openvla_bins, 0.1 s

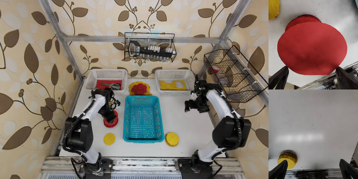R 401 147 839, -1 63 78, 100 5 -3, 93. L -185 196 846, -4 68 73, 73 52 -44, 86. Camera 900, 0 -62 -79

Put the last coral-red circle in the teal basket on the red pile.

128 128 128 128 128 128 255 127 132 133 128 128 128 226
